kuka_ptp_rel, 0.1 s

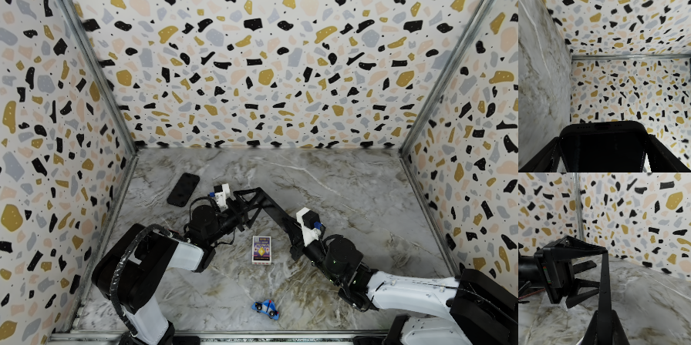R joints 52 76 23 51 14 0, 270 -25 215, 79 61 -3, 61 -79 1, 9. L joints -26 98 30 70 26 -91, 353 53 195, 62 -78 5, -2 4 100, 74. Camera -138 62 889, 65 -1 -76, 0 -100 1

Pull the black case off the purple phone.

R: PTP_REL {A1 -0.02, A2 0.05, A3 -0.07, A4 0.21, A5 0.16, A6 -0.04}
R: GRIP(0.0)
L: PTP_REL {A1 0.05, A2 0.65, A3 0.77, A4 -0.06, A5 0.60, A6 -0.06}
L: GRIP(64.1)
